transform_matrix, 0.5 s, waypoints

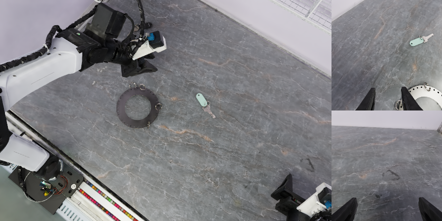R 375 -311 62, 89 6 -45, 7 -100 1, 90. L 413 234 114, 50 -49 -71, -72 -69 -2, 36. Camera 169 7 769, 22 16 -96, 58 -81 0
right matrix: 0.446 0.068 0.892 0.375 0.039 -0.998 0.057 -0.311 0.894 0.009 -0.448 0.062; gripper: 0.090
left matrix: 0.484 -0.719 0.499 0.413 -0.524 -0.694 -0.493 0.234 0.701 -0.023 -0.713 0.114; gripper: 0.036

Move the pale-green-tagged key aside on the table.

left matrix: 0.007 -0.983 0.184 0.418 -0.851 -0.103 -0.515 0.143 0.525 -0.153 -0.837 0.077
